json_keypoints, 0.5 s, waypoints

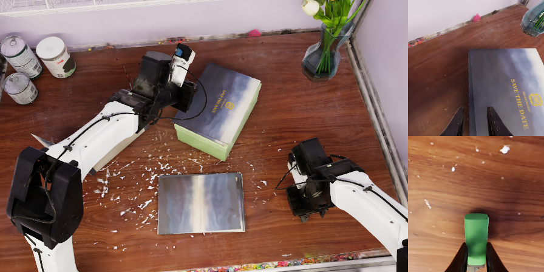R 223 -236 24, 4 1 -100, 23 -97 0, 23. L 507 49 134, 61 -45 -65, -51 -85 11, 30. Camera 9 -6 874, 43 2 -90, 1 -100 -2
{"right": {"points": [218.9, -236.8, 144.3, 218.4, -214.9, 24.4, 228.2, -256.9, 24.4]}, "left": {"points": [433.1, 103.1, 212.4, 493.9, 28.0, 137.1, 519.3, 70.6, 131.6]}}

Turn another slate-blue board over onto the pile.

{"right": {"points": [218.9, -236.8, 144.3, 221.0, -226.1, 24.4, 225.5, -245.6, 24.4]}, "left": {"points": [440.3, 102.8, 201.1, 507.7, 25.1, 134.3, 533.6, 67.6, 129.8]}}
